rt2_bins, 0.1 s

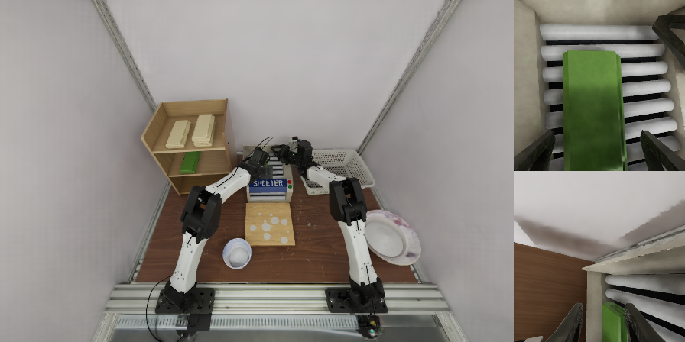R 638 -47 148, 65 73 -21, 15 -39 -91, 39. L 536 28 98, 65 -17 -74, -13 -99 12, 89. Camera -42 39 795, 64 1 -77, 0 -100 -1

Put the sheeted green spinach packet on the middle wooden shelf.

0 127 119 133 128 127 127 148 127 128 134 128 128 128 0
